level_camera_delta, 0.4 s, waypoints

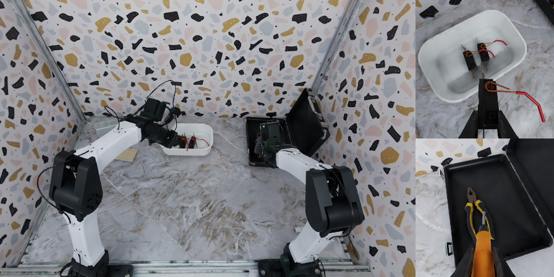R 269 723 597, 22 67 71, 95 2 -32, 20. L -120 690 590, 35 81 46, 84 -6 -54, 23. Camera 855, 2 75 66, 100 -3 0

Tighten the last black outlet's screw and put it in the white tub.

R528506563525486495480 L486491558501473503477
